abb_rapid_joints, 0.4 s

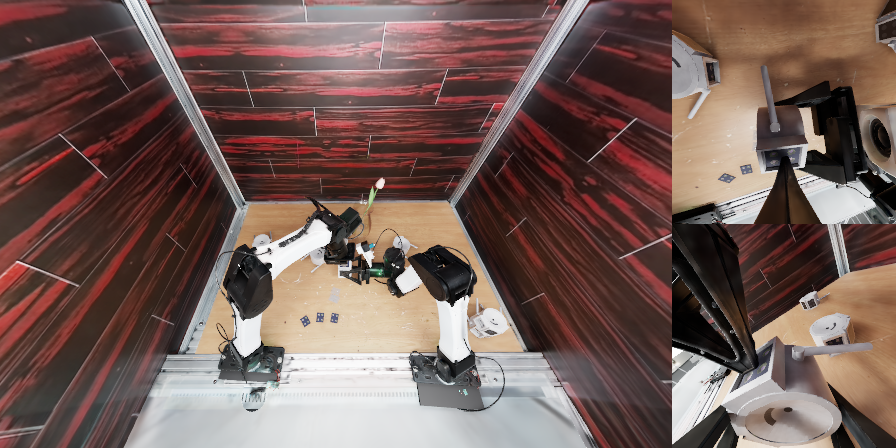R joints 26 124 41 75 -61 25, 297 10 81, 3 100 -9, 84 -7 -53, 72. L joints -41 112 98 -67 9 -39, 293 18 133, 2 -22 -98, -5 -98 21, 0. Camera -58 26 795, 63 4 -78, 5 -100 -1
T_ROB_R: MoveAbsJ [26.2,123.8,40.6,74.8,-61.5,25.0], vmax, fine, tool0;
T_ROB_R: g_MoveTo 71.9;
T_ROB_L: MoveAbsJ [-41.0,112.1,98.4,-67.1,9.1,-39.3], vmax, fine, tool0;
T_ROB_L: g_MoveTo 0.0;

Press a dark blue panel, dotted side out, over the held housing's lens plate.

T_ROB_R: MoveAbsJ [26.4,122.9,40.9,81.9,-62.4,24.8], vmax, fine, tool0;
T_ROB_R: g_MoveTo 30.9;
T_ROB_L: MoveAbsJ [-44.6,105.7,81.9,-50.2,-1.8,-42.3], vmax, fine, tool0;
